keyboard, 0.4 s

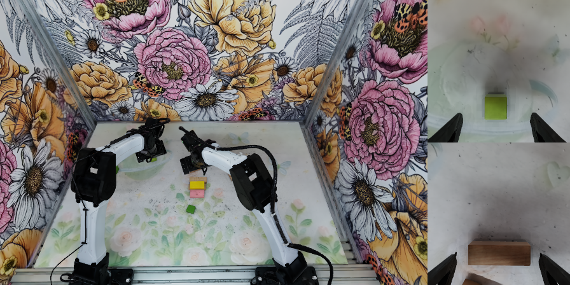R -74 847 584, -17 91 39, 93 1 38, 93. L -281 838 637, -16 90 40, 91 -2 41, 78. Camera 884, 0 76 65, 100 0 0

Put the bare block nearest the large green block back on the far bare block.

R> f10 k1
